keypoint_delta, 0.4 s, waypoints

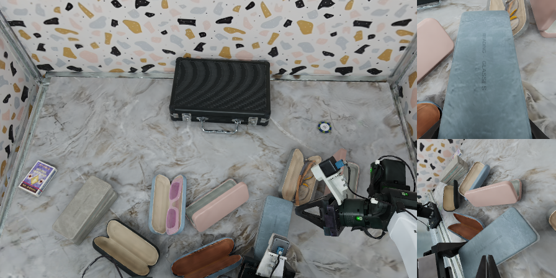R 199 762 256, -81 55 22, 56 60 56, 0. L 131 853 176, 19 60 77, 96 6 -29, 66. Camera 933, 0 87 50, 100 0 0

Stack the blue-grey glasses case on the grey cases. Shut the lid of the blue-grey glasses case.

R500498501500500499500500500 L505491500468489515544498491
